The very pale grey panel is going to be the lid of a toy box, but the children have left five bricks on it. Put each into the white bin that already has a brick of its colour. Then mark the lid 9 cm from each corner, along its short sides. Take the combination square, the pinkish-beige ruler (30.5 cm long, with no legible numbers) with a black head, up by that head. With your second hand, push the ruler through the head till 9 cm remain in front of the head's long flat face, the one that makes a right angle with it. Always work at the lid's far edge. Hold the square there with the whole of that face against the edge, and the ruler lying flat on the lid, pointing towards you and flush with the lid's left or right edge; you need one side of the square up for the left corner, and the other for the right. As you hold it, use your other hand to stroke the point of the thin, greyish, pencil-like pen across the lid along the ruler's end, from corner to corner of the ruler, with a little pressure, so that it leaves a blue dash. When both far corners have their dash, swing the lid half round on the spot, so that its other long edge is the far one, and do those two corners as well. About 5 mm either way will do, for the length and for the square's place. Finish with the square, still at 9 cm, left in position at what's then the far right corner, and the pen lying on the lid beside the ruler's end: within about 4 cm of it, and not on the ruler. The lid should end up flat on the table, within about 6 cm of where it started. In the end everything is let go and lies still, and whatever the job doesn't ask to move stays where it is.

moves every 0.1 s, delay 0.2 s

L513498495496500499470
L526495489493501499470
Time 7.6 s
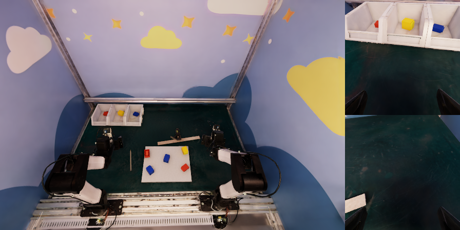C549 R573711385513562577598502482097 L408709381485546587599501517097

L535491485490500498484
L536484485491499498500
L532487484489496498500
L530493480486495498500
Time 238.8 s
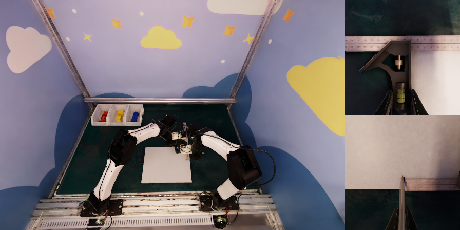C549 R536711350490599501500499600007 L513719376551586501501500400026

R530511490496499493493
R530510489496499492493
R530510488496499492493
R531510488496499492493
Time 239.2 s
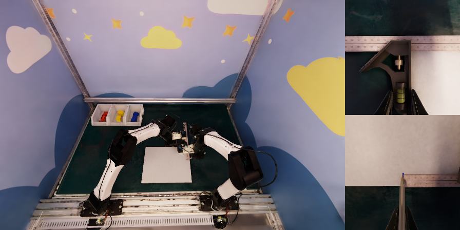C549 R539712350488599500500500600007 L513719376551586501501500400026

R533510488496499492493
R534509488496499491493
R532508489497499491493
R528503489498499492493
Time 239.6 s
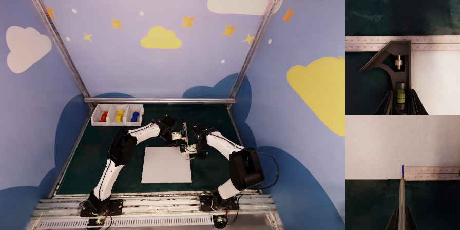C549 R542712350486599500500500600007 L513719376551586501501500400026

R527499489498499493493
R519492490499498496493
R510486492501498500493
R507483494502498502493
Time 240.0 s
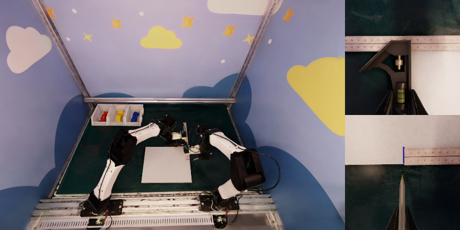C549 R549712350492600500501500600007 L513719376551586501501500400026

R505482496502498503493
R504486497501498503493
R501491495500498502493
R500495494499498502493
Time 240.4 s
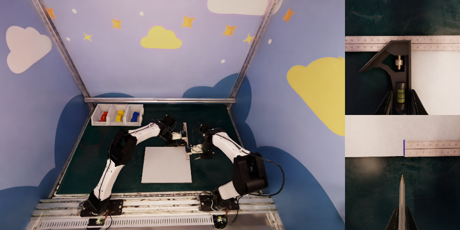C549 R551708350492600502501498600007 L513719376551586501501500400026

R500496494
R499496495
R499496495
R499497496
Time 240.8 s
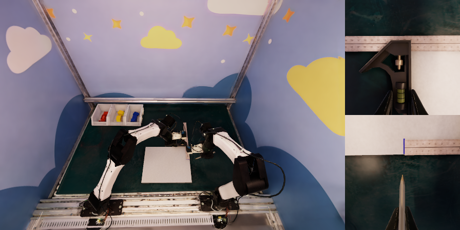C549 R551708349491600502500498600007 L513719376551586501501500400026

R500498497
hold
hold
hold
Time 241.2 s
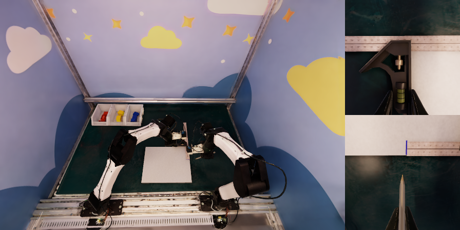C549 R551706348490599502499498600007 L513719376551586501501500400026

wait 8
L499491507501500500490
L499482513
L499472517
L503463521503500498490
R498488500500499501493 L505454521504500495490
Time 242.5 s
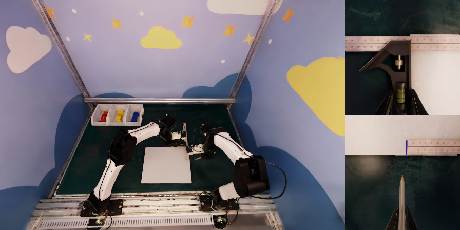C549 R551707348489599501499498600007 L511717376547588498501498400026

R496476500 L506449518505500494490
R482479500498495507493 L495455510505499494490
R468487501497491512493 L484463503505498494490
R458500497494487516493 L472473496504497494490
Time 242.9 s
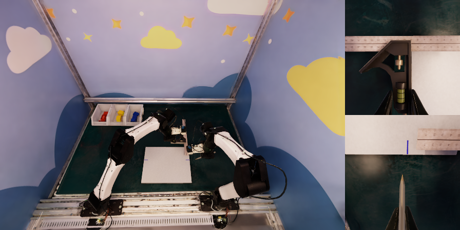C549 R550702349488599502499498600007 L511707378546589498501498400026

R452506496493485517493 L468469495506497492490
R450506499493484519493 L471465499510497490490
R449503502495485520493 L476464504513498487490
R448502504496485521493 L479466505514498487490
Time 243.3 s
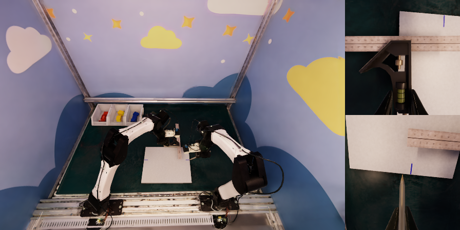C549 R541704347477597493489504599007 L498710371541591493505490401026

R447502503496485521493 L479471505513498487490
R447503503496484522493 L479474504511498488490
R446503503495484522493 L478476503511499488490
R447502502495485522493 L478477502510499488490
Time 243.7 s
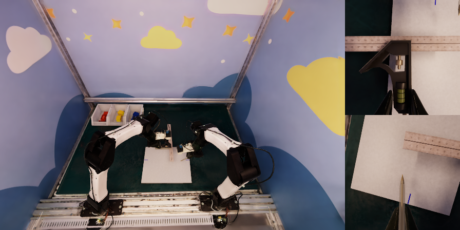C549 R526706347460590482472507596007 L483707365541591497509493401026

R446501501495485522493 L478477500510499488490
R447501500495485523493 L478478499510500488490
R447501500495485523493 L478479499510500488490
R456500500496488519493 L478480499509500488490
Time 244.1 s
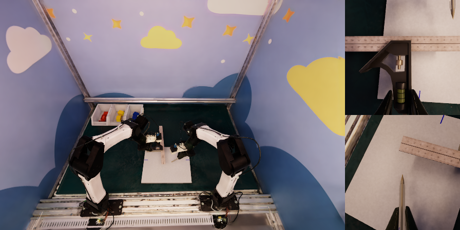C549 R514709347450582472460507591007 L471707360542591500512494401026

R466499499497490516493 L477482499509500488490
R473497498497493513493 L477483497508500489490
R476498499497494511493 L476485495508501490490
R477499498497494510493 L475485494507501490490
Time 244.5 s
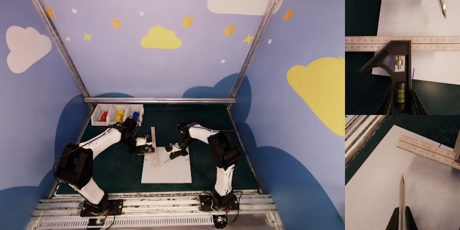C549 R502710347441572463448503586007 L457706355543590503516496401026

R477500498497493510493 L474487492506501490490
R481503498497495508493 L474488490506501490490
R484507498497496507493 L474489489505501491490
R488509497497497505493 L474489488505501491490
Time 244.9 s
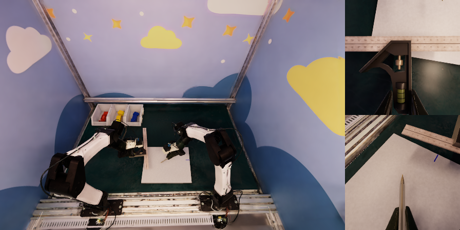C549 R498711347439567459444500583007 L444705350544590507519498402026

R489510497498497505493 L474490489505501491490
R489511497498497505493 L474491487504502491490
R489512496497497505493 L474492486504502491490
R491514495497498504493 L475494485504502491490
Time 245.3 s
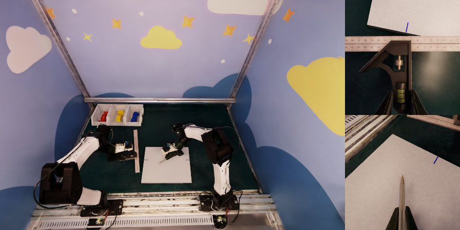C549 R496713348438566458443499582007 L431705345544589509522499402026

R492514494497498503493 L475496485504502490490
R493513494497498502493 L484507488503502490490
R493511495497498502493 L493515492503503490490
R494510495497498502493 L503516496503503490490
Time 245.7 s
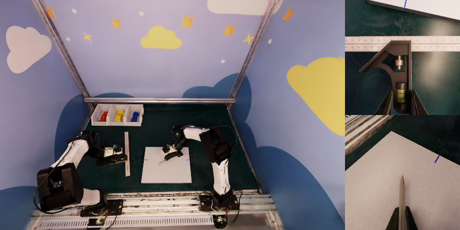C549 R495717348437565458443498582007 L418706340543589512524501403026

R495507494497499502493 L507517502503502491490
R495505494497499502493 L507515507504500491490
R495504494496499502493 L508514510504500491490
R495503494497499502493 L508512509503499491490
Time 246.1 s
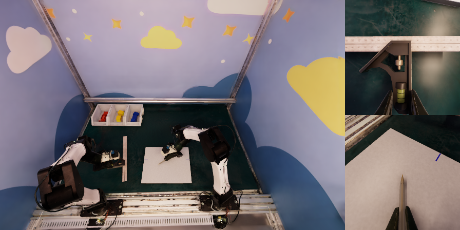C549 R495718348437565457442498582007 L417712337544589510521500402026

R495503494496499502493 L509508508502498491490
R495503495497499502493 L509505508502498491490
R497502496497499501493 L510505507502498491490
R498500498 L510506506501498490490
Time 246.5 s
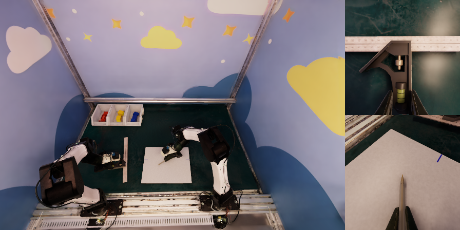C549 R494719347437563456442499581007 L417717337544589511519502402026

L511507504501498490490
L511505505501498490490
L510503504501498491490
L508502504500498492490
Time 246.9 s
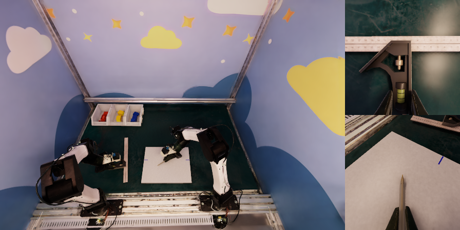C549 R494719347436562455442499581007 L417719338545589511519503402026

L507502503499498493490
L507502503499498493490
L507502502499498493490
L505501502499498494490
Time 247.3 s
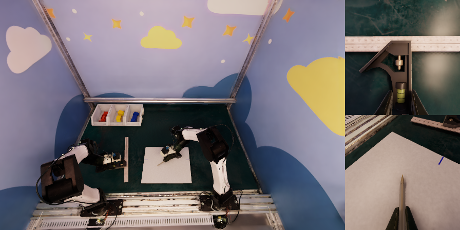C549 R494719347436562455442500581007 L418719338547587512520503402026

L503500501500499496490
L502499501
L502499501
L502499501
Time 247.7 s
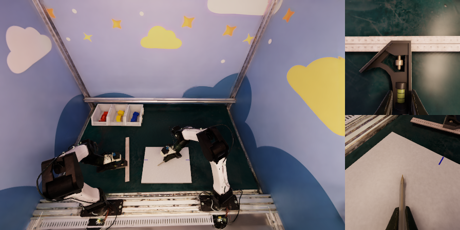C549 R494719346436562455442499581007 L419720339550586512521502402026

L502499501
L502499501
L501499500
hold
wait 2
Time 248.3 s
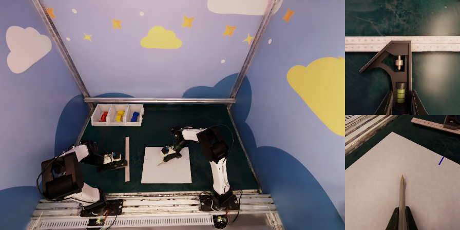C549 R494719346436562454442499581007 L419720339551585512521502402026

hold
R501500501501500500529 L501499500500500500530
R500500501501500500529 L501499500500500500530
R501500501501500500522 L500500499500500500525
R501500501 L495503497498500504500
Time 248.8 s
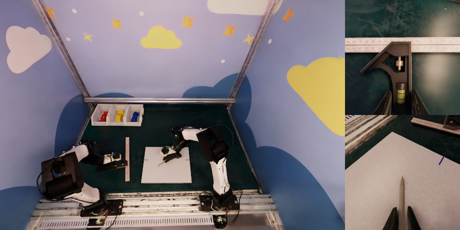C549 R494719346436562454441499581035 L421719340554583514522503402054

R501501501 L494504496497500505500
R500500501 L494504496497500505500
L494504496497500505500
R501500500 L495504497498500505500
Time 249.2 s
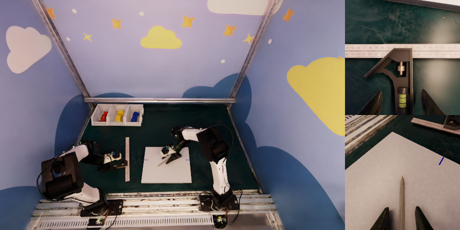C549 R494719346436562454441499581035 L421719340555582514522503402055

R501500500 L496503497498500504500
R500488500 L498489498
R500475500 L499475499
R504463501500501499500 L501461500
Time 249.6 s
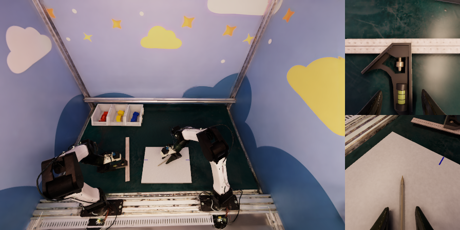C549 R494719346436562454441499581035 L419720339552585513521502402055

R507452504501501498500 L502455499
R521460507502503495540 L513467492494492498540
R534474507501505491540 L522480486490484496540
R545488508500507487540 L528492483487478496522
